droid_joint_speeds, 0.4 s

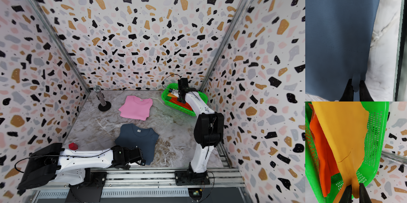R joints 5 113 97 -39 21 -61, 509 -323 179, 57 -32 -76, 65 -39 65, 9. L joints -73 86 43 -40 -16 29, 114 81 31, 29 -2 -96, -93 20 -29, 9. Camera -56 -59 798, 64 -2 -77, -1 -100 1

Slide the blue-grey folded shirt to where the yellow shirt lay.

[-0.02, 0.11, 0.02, -0.03, -0.08, 0.01, 1.00, 0.01, -0.01, 0.00, 0.00, 0.01, 0.00, 1.00]
